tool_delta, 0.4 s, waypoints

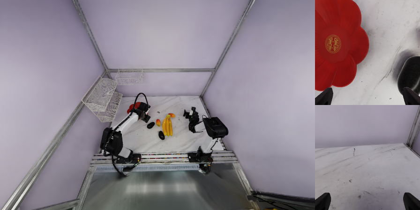R 350 779 567, 9 19 98, 100 0 -9, 94. L -134 744 471, 1 89 45, 84 23 -49, 89. Camera 872, 0 77 64, 100 0 0

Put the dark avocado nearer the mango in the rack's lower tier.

L501558488476468529499
